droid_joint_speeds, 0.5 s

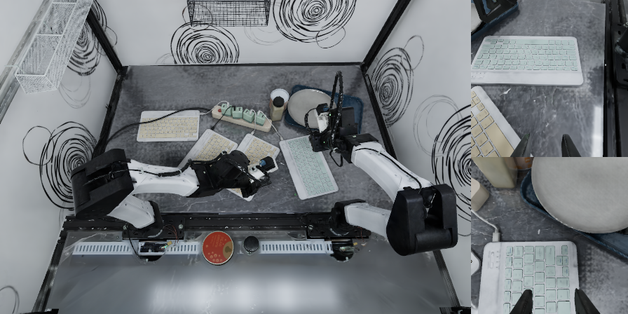R joints 6 65 35 -21 -3 -3, 292 -256 95, 59 12 -80, 21 -98 0, 39. L joints -71 82 34 18 10 5, 132 -66 107, 20 -81 -55, -97 -24 -1, 26. Camera -168 28 854, 45 0 -89, -1 -100 -1

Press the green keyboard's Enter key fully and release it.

[0.00, 0.00, -0.01, 0.01, 0.00, 0.00, 0.57, 0.00, 0.00, 0.00, 0.00, 0.00, 0.00, 0.71]
